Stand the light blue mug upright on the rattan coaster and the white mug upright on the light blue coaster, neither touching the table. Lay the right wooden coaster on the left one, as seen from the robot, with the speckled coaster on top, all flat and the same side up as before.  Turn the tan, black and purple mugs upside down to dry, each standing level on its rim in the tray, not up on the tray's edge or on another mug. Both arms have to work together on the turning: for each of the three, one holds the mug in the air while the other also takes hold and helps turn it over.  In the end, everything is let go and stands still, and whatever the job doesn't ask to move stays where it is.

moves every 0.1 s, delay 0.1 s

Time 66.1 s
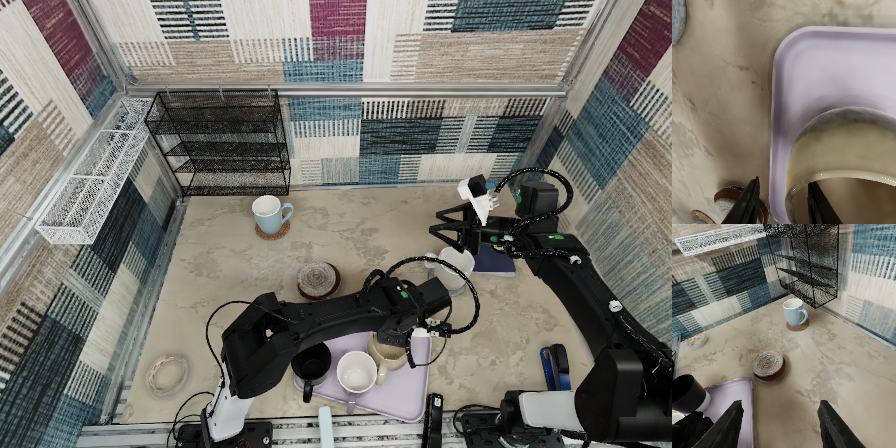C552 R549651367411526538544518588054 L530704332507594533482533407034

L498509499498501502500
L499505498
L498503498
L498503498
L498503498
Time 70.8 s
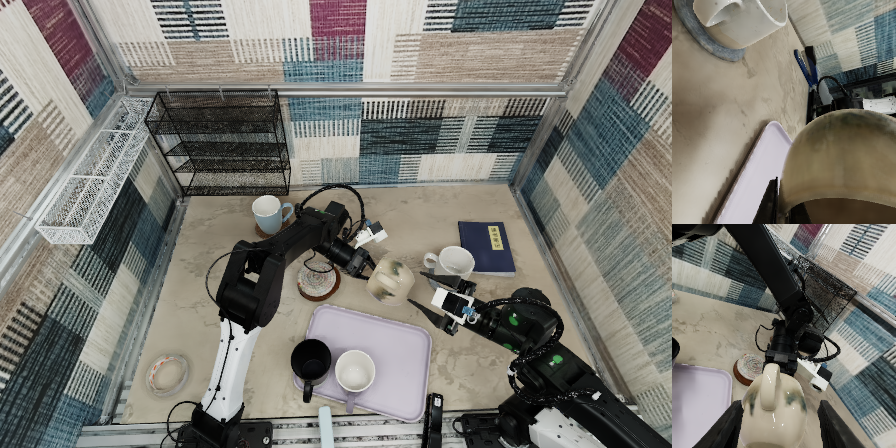C552 R535657331417508555544448574054 L525692356584539462516416448007

L509472497495501486494
L508474496496501488494
L507477496497501489494
L505480496498501491494
L503483496498501493494
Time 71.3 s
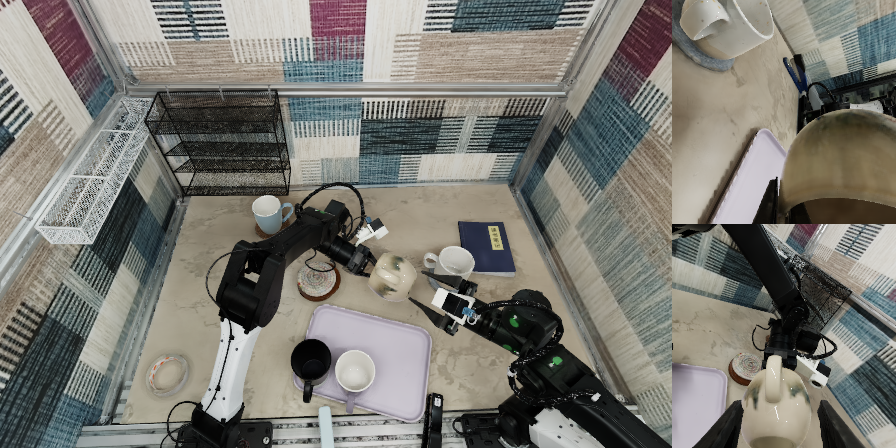C552 R536656332418507556545447572054 L527689357587532461510413451007

L501487496499501495494
L500490497500501497494
L500493498
L499495498
L499496499
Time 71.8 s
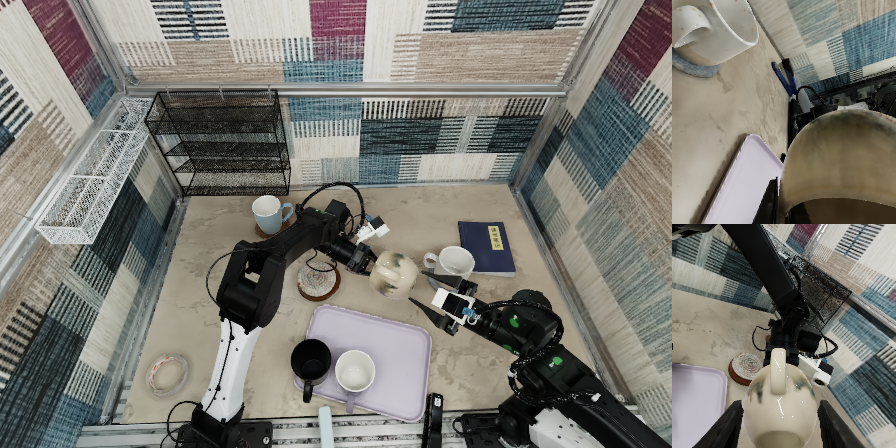C552 R536656332418507556545447572054 L528687356588527460506412453007

L499496500
L499496500
L500497500
L500498501
hold
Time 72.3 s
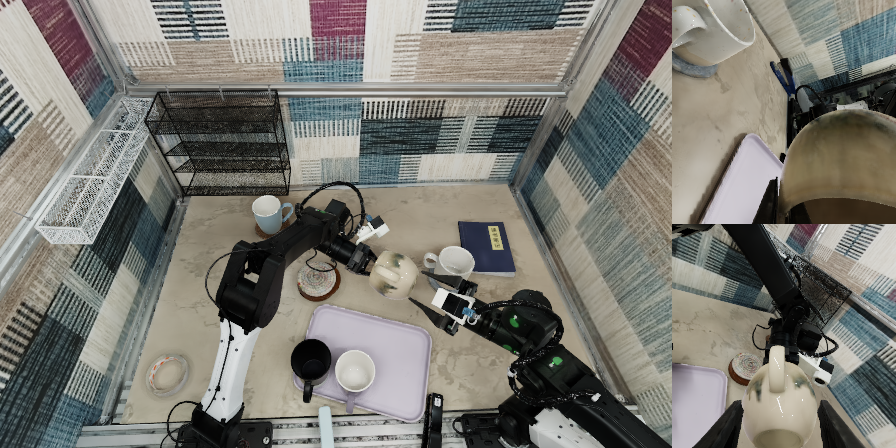C552 R536656332418507556545447572054 L528686355588527460505413452007

hold
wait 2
R491501504501500499500
R483501508
R475502513502501499500
R474498518503503500500
